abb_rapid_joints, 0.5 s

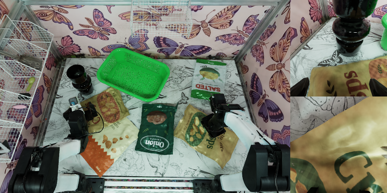R joints 3 93 56 -55 0 67, 258 -295 49, -3 1 -100, -90 -44 2, 44. L joints -1 89 19 44 -20 -6, 367 355 84, 85 32 -41, 34 -94 -3, 93. Camera 19 14 897, 45 1 -89, 1 -100 0
T_ROB_R: MoveAbsJ [2.5,92.7,56.0,-55.1,0.4,66.5], vmax, fine, tool0;
T_ROB_R: g_MoveTo 43.7;
T_ROB_L: MoveAbsJ [-1.4,88.7,19.3,44.0,-20.2,-6.2], vmax, fine, tool0;
T_ROB_L: g_MoveTo 93.5;

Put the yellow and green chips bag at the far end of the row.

T_ROB_R: MoveAbsJ [2.7,91.6,57.9,-57.0,0.5,66.6], vmax, fine, tool0;
T_ROB_R: g_MoveTo 41.5;
